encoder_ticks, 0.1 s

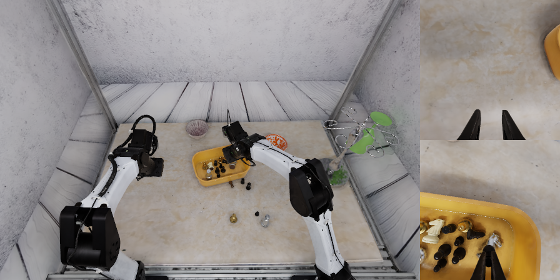R joints 32 129 107 -38 8 5, 491 -32 86, 51 14 -85, 39 -92 9, 9. L joints -5 89 70 -46 0 0, 370 278 144, 42 -3 -91, -7 -100 0, 23. Camera -122 55 887, 66 1 -76, 0 -100 -1
2414,3521,3266,1620,2137,2106,9,1995,3063,2846,1525,2049,2050,23

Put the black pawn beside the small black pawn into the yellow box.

2428,3593,3288,1690,2198,2170,0,1995,3063,2846,1525,2049,2050,24
